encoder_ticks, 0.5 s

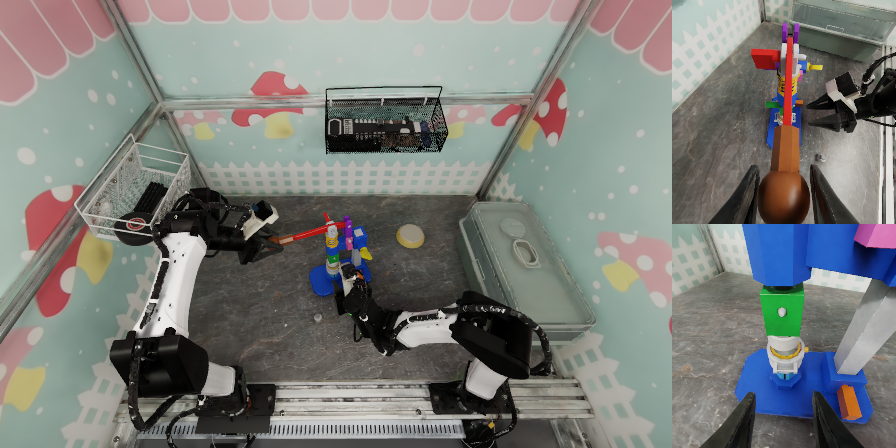R joints 61 99 39 34 36 18, 291 25 106, 86 37 -34, 39 -92 -1, 43. L joints 4 83 86 -71 53 62, 307 197 286, 30 -77 -56, -93 -38 2, 37. Camera -115 47 883, 63 -1 -78, -1 -100 0
2745,3180,2494,2437,2452,2248,43,2093,2996,3027,1235,2647,2752,37

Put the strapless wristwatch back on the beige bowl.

2745,3180,2494,2437,2452,2248,44,2110,2995,3057,1218,2709,2767,58
